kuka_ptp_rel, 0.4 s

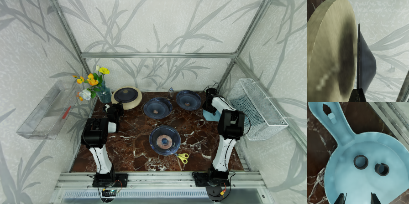R joints -7 124 97 -43 18 29, 481 -414 62, 28 -35 -89, -65 -76 9, 34. L joints 2 112 45 60 3 -89, 506 300 130, 99 -6 -13, 13 -1 99, 2. Camera -116 47 890, 64 0 -77, 0 -100 0

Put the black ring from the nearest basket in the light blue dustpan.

R: GRIP(33.2)
L: PTP_REL {A1 0.03, A2 0.11, A3 -0.09, A4 -0.01, A5 0.05, A6 0.06}
L: GRIP(0.0)
